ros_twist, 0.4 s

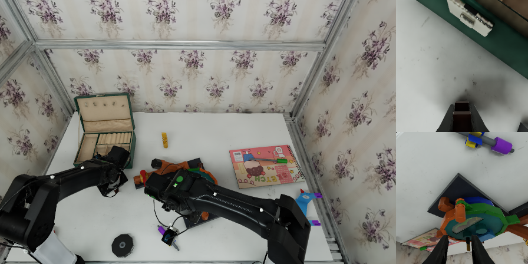R 184 -49 136, 27 -11 -96, 50 86 4, 28. L 328 264 23, 31 27 -91, 64 -77 -1, 16. Camera -113 -62 867, 65 -1 -76, 0 -100 2

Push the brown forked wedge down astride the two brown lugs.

right_twist: {linear: {x: 0.000, y: 0.000, z: 0.000}, angular: {x: 0.00, y: 0.00, z: 0.00}}
right_gripper: {position: 0.028}
left_twist: {linear: {x: -0.021, y: -0.011, z: 0.096}, angular: {x: -0.06, y: -0.07, z: 0.04}}
left_gripper: {position: 0.000}
